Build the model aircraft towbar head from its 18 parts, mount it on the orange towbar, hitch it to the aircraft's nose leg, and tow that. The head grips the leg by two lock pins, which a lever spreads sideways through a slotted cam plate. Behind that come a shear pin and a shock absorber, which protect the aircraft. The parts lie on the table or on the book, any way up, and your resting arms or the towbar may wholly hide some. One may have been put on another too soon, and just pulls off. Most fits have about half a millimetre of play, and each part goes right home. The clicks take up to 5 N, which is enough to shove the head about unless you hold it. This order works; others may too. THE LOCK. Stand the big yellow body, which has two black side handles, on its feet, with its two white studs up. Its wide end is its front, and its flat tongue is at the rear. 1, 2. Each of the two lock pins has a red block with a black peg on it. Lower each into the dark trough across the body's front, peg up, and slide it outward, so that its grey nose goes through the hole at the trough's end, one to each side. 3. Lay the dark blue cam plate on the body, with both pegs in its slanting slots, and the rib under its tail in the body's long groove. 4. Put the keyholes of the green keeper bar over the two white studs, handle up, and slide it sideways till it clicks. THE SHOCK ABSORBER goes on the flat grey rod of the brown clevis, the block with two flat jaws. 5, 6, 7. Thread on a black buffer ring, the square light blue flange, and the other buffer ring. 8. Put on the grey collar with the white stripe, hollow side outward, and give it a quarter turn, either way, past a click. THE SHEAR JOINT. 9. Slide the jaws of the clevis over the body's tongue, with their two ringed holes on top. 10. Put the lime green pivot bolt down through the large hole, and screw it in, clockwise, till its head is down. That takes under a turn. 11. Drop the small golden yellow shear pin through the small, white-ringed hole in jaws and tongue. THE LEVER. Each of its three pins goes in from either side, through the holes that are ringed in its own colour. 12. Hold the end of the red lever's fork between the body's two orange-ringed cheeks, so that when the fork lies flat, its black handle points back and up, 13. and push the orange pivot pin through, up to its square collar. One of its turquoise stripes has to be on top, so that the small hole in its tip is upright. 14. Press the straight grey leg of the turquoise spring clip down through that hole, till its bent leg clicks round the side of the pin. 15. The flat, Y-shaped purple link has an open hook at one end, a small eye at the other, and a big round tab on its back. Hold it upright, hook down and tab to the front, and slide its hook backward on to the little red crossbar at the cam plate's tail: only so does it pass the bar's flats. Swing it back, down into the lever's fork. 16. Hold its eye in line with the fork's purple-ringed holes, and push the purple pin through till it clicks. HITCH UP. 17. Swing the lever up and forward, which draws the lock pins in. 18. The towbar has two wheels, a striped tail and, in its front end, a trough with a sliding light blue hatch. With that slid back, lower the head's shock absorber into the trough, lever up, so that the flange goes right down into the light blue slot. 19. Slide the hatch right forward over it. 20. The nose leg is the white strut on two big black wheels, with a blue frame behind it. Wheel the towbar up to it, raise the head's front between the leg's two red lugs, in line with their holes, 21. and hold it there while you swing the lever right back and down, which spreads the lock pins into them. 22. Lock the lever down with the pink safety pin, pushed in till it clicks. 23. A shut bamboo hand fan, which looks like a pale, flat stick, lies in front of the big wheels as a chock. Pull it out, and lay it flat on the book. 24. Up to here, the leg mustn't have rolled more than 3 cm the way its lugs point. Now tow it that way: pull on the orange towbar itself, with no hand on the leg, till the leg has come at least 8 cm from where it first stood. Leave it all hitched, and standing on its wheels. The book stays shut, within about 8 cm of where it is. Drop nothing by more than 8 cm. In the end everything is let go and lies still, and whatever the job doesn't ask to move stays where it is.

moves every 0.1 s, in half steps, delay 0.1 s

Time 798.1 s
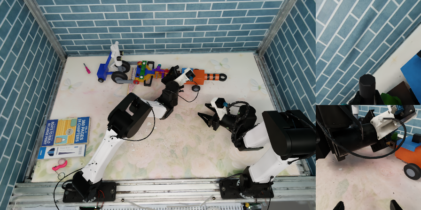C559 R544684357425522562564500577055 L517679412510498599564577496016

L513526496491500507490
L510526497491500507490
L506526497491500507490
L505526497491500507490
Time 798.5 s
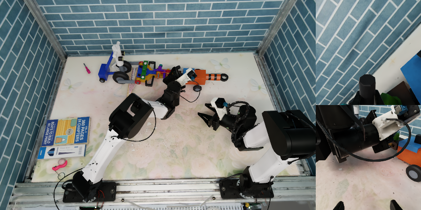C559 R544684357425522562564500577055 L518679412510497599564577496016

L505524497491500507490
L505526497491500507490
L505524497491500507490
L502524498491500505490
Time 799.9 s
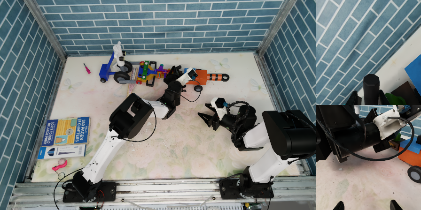C559 R544684357425522562564500577055 L519678412509497600564577497026

L497504490
L499504476
L495506463
L495504453
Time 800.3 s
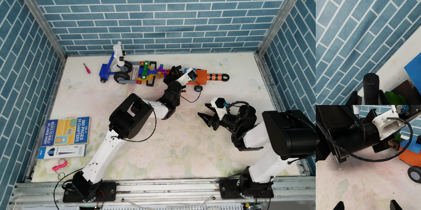C559 R544684357425522562564500577055 L518679410509498600563578496026

L485490437
L478468426
L480436445506502489500
L470394453515498480500
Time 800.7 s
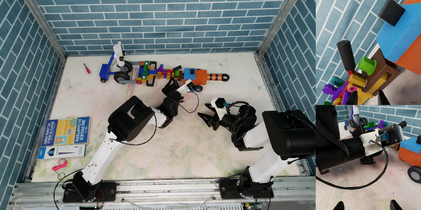C559 R544684357425522562564500577055 L516691399511511599553584485026

L462358456522496471500
L467362465525496469500
L471354466527496465500
L455356475528494461500
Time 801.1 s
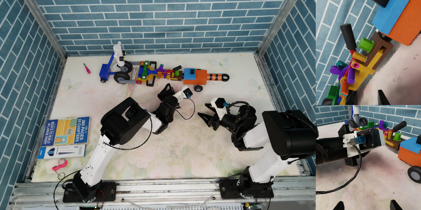C559 R544684357425522562564500577055 L510687391511513598550585483026

L429360476524492461500
L443364492526492461500
L440362498524492459500
L429374518520490456500
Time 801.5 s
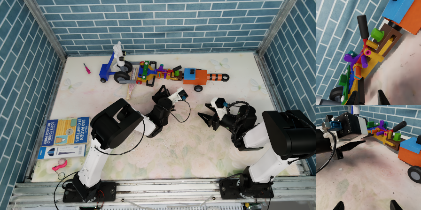C559 R544684357425522562564500577055 L502683387509514599553583483026

L411384528516488456500
L407386542515488454500
L411398544513488453500
L419408545510490455500
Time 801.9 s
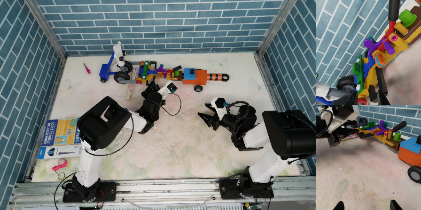C559 R544684357425522563564500577055 L487679393502518598561578485026

L423412546508492455500
L421414545508490457500
L421408543510490455500
L423404544512490455500
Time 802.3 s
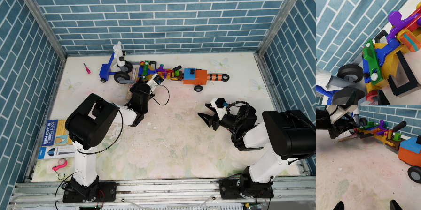C559 R544684357425522563564500577055 L473681398497528596569570482026

L423400542515488454500
L421396541515488454500
L422392539517486454500
L420392535519486454500
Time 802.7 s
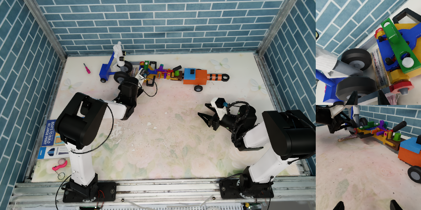C559 R544684357425522563564500577055 L461682401493536593577561482026

L419394533518484456500
L419396529518484456500
L417394527518482456500
L418392523520482456500
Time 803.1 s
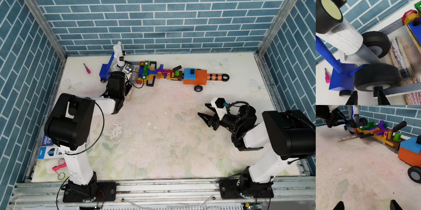C559 R544684357425522563564500577055 L446683402488545589586549487026

L420392521522482459500
L419394517522480459500
L417396513522480459500
L424394511524480461500
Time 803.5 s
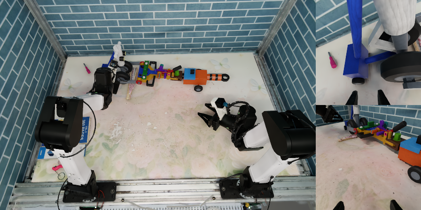C559 R544684357425522563564500577055 L433683401485553584593536494026

L422394511524480461500
L422396511524478461500
L431396515525480465500
L428406524527478465500
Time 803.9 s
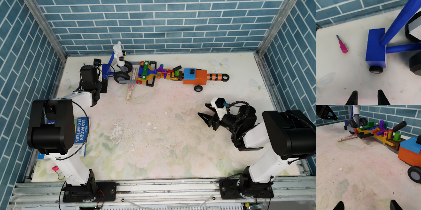C559 R544684357425522563564500577055 L420683399484560578598521504026

L426414536527478465500
L432416541527480469500
L439440560526482475500
L451466574525486479500
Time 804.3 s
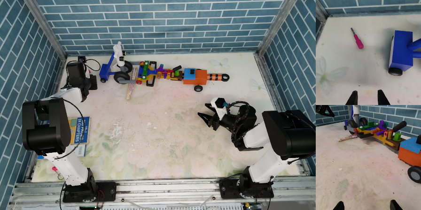C559 R544684357425522563564500577055 L409682402483563576599508515026

L456482583525490483500
L460482585526492487500
L466466586531492494500
L472452585535494497500
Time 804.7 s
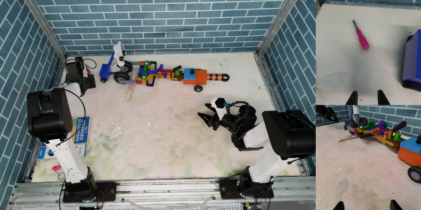C559 R544684357425522563564500577055 L405694409485568572598503518026

L475442579536496499500
L478432572536496499500
L476426567536496501500
L477424563536496501500
